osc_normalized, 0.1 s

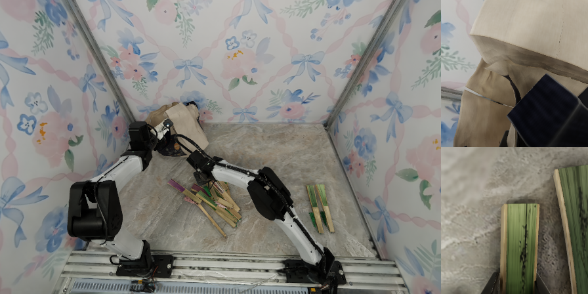R 379 119 16, 39 20 -90, 48 -88 1, 27. L 500 328 214, 92 6 -39, -27 -62 -74, 6. Camera -94 2 850, 62 4 -78, 3 -100 -3

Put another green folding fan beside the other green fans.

[-0.022, -0.027, 0.044, -0.033, 0.025, 0.000, 0.75, 0.000, 0.000, 0.000, 0.000, 0.000, 0.000, 1.00]
